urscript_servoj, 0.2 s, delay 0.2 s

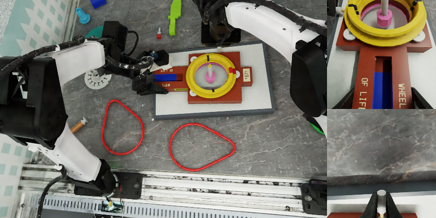R joints 37 139 121 -60 7 36, 429 -7 51, 24 2 -97, 0 -100 -2, 12. L joints -6 106 58 -35 45 81, 313 156 48, 2 -71 -71, -100 -2 0, 72. Camera -1 3 712, 31 21 -93, 7 -98 -20
servoj([0.6476, 2.4238, 2.1155, -1.0459, 0.1202, 0.6268]) # right
rq_move(222) # right
servoj([-0.1062, 1.8507, 1.0133, -0.6148, 0.7928, 1.4189]) # left
rq_move(57) # left

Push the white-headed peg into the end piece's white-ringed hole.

servoj([0.6594, 2.3908, 2.0529, -1.0288, 0.1142, 0.6341]) # right
rq_move(255) # right
rq_move(170) # left
